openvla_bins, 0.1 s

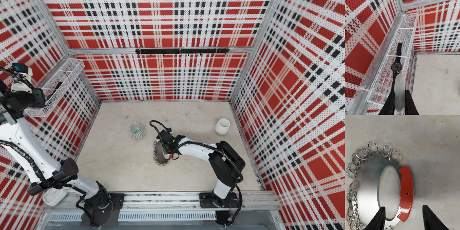R -10 206 882, -8 24 97, 98 -14 11, 52. L -538 -89 559, -32 -36 88, 94 0 34, 14. Camera 875, -1 -64 -77

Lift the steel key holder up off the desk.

129 129 129 125 131 130 142 124 129 128 128 125 127 19
